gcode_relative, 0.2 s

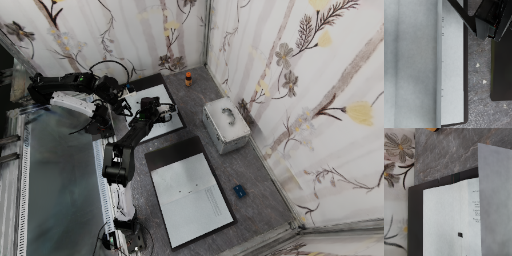R 330 199 131, 52 66 -54, -2 -62 -79, 95. L 167 207 167, 50 -36 -79, 0 -91 41, 73. Camera 229 -466 1012, 20 46 -86, 92 -40 0

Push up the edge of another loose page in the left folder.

T1 G91 G1 X-0.5 Y-0.4 Z-0.2 A0.0 B0.2 C-0.1 S95.6
T2 G91 G1 X6.0 Y-2.3 Z-4.5 A-0.6 B-1.3 C0.1 S73.8
